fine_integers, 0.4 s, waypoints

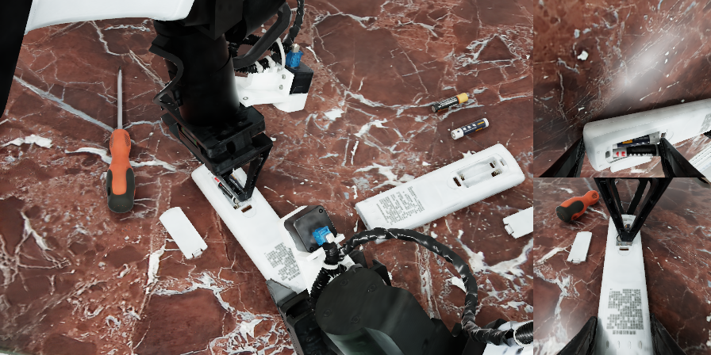R 168 19 19, 58 60 -55, 71 -70 -2, 49. L 267 115 28, -24 -17 -96, -65 -70 29, 68. Camera -107 -4 700, 49 10 -87, 19 -98 0
16809,1901,1923,-22848,-9427,-12208,4934,26672,11507,2819,26762,-10666,-2325,6768

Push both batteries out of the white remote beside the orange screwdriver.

16812,1915,1926,-22838,-9405,-12193,727,26715,11461,3266,25480,-10336,-2746,6442
